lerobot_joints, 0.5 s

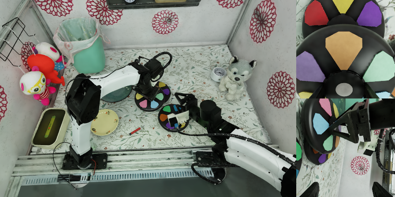R joints 37 39 10 11 -1 -89, 228 -128 153, 76 59 -27, 21 16 96, 71. L joints -46 113 90 -54 -3 -10, 306 5 89, 20 -13 -97, -58 -81 -2, 52. Camera -198 -1 832, 55 1 -84, -1 -100 -2
{"right_j1.pos": 37.4, "right_j2.pos": 38.9, "right_j3.pos": 9.8, "right_j4.pos": 11.1, "right_j5.pos": -0.6, "right_j6.pos": -88.8, "right_grip.pos": 77, "left_j1.pos": -45.6, "left_j2.pos": 113.3, "left_j3.pos": 90.0, "left_j4.pos": -53.7, "left_j5.pos": -3.0, "left_j6.pos": -10.0, "left_grip.pos": 57}

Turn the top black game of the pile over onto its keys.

{"right_j1.pos": 37.4, "right_j2.pos": 38.9, "right_j3.pos": 9.8, "right_j4.pos": 11.1, "right_j5.pos": -0.6, "right_j6.pos": -88.8, "right_grip.pos": 77, "left_j1.pos": -45.7, "left_j2.pos": 111.4, "left_j3.pos": 95.5, "left_j4.pos": -56.6, "left_j5.pos": -3.5, "left_j6.pos": -9.5, "left_grip.pos": 33}
